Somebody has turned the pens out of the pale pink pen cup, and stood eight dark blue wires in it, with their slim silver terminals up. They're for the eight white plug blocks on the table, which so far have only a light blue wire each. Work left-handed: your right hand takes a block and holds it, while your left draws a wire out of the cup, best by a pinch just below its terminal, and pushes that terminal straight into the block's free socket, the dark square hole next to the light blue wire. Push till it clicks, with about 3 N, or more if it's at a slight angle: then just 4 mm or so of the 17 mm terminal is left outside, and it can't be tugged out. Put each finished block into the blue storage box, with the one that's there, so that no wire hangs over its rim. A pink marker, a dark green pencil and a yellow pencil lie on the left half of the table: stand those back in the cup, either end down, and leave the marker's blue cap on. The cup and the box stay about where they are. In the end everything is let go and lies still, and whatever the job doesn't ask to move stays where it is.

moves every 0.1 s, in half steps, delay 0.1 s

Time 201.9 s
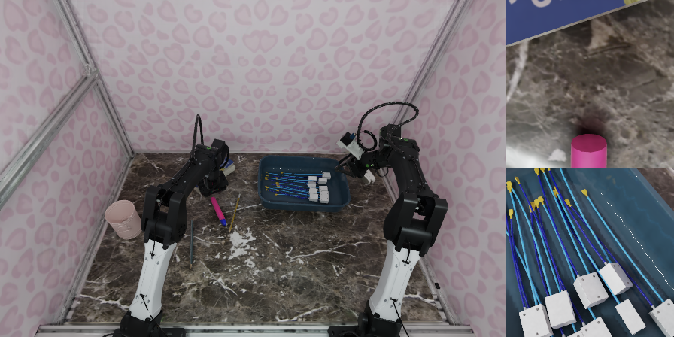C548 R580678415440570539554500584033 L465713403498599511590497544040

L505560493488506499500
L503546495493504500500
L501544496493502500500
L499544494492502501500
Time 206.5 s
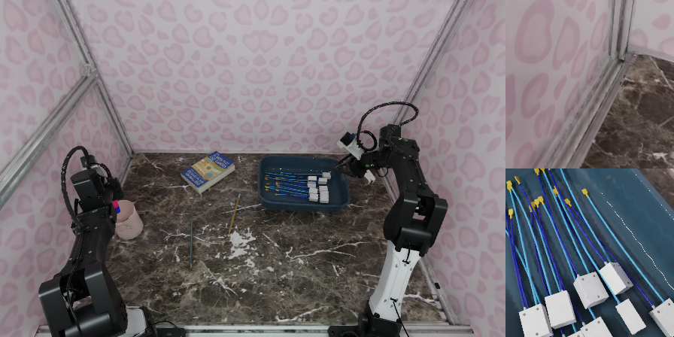C548 R580678415440570539554500584033 L384669384463543582591499542018

L504462508513502506490
L504470505509502504490
L503476502505500503490
L500486500
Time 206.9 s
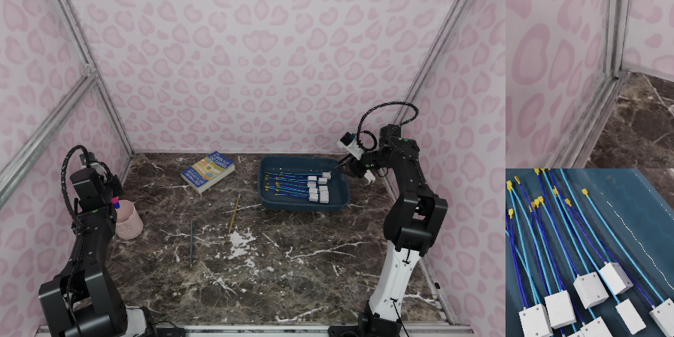C548 R580678415440570539554500584033 L384665386463538585591499540018

L500494500
L497496500
L498498499
L498500499
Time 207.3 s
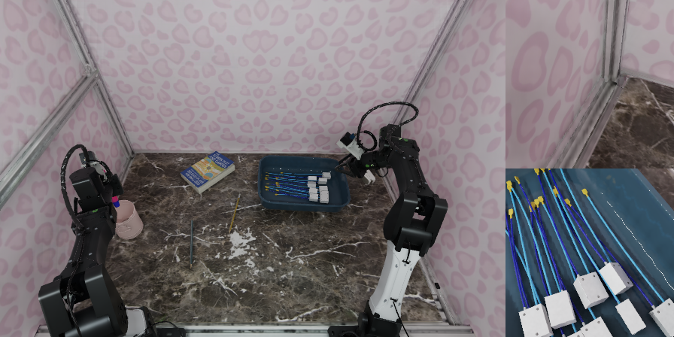C548 R580678415440570539554500584033 L385663386463536585592499540018

hold
L498504499
L498504499
hold
